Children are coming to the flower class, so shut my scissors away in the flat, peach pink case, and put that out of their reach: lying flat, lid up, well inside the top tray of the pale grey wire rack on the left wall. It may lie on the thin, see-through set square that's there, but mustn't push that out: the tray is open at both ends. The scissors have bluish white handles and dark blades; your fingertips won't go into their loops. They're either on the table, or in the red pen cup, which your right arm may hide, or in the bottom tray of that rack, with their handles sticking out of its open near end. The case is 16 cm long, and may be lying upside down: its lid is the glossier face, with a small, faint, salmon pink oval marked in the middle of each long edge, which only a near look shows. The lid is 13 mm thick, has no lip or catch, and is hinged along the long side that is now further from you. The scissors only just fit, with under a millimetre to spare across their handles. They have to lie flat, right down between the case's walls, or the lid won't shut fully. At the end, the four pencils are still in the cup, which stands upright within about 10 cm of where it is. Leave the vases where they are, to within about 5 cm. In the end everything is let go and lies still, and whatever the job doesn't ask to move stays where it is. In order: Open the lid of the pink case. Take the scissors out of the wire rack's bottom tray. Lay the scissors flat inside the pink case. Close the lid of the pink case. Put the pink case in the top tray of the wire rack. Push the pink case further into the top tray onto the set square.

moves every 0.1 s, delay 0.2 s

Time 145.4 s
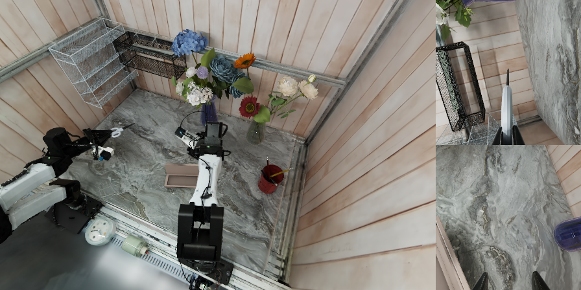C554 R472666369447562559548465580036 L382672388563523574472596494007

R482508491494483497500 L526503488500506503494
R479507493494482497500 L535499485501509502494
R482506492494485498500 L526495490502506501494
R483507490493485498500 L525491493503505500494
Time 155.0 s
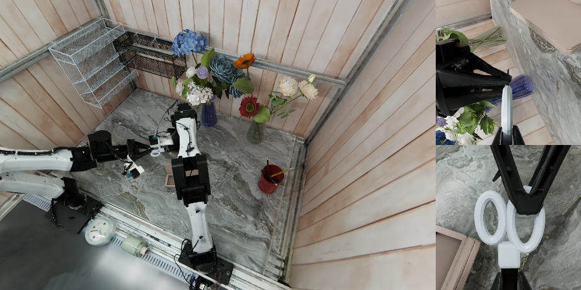C554 R444679370440580500470477593012 L431674368587533537460591511007

R500500500500500499488
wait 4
L500499500500501499526
L500499500500501499526
L500499500500501499519
hold
hold
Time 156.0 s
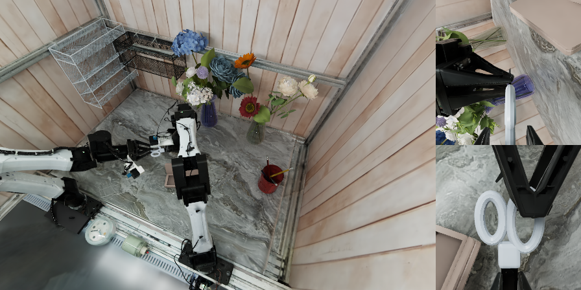C554 R444680370441580500469478593012 L431673368587533537461591511032

L499502499
L486498495
L472493491500499501500
L459491488
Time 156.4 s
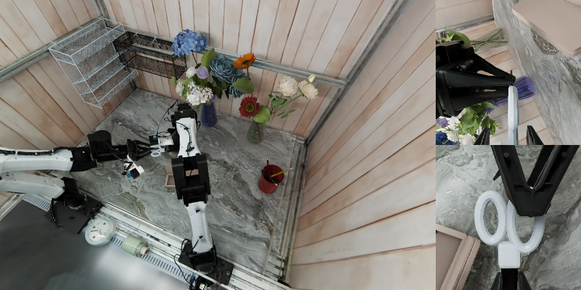C554 R445680370441581500469478592012 L431673367588532536462592511032

L466501488499499503500
L467510500497495505500
L466523511494491508500
L459523520494487509500
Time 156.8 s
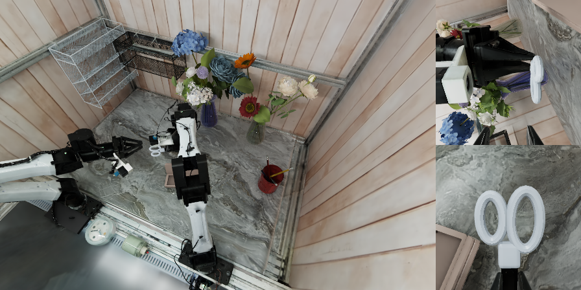C554 R445680370441581500469477592012 L422662366589523539469594516032

L468519512495491507500
L470516512496491506500
L470516515495490505500
L463514522495487505500
